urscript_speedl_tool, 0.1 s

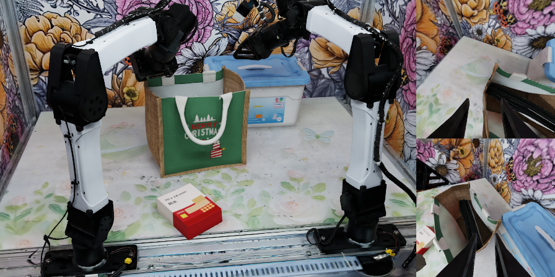R 85 400 1153, -79 51 35, 36 -8 93, 29. L -158 429 1072, -37 66 66, 86 -3 51, 52. Camera 717, 0 50 86, 100 0 0

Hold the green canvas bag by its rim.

speedl(in_tool([0.045, -0.064, 0.088, 0.39, -0.08, -0.16]), a=5) # right
rq_move(179) # right
speedl(in_tool([-0.016, 0.007, -0.002, 0.01, -0.04, 0.03]), a=5) # left
rq_move(116) # left
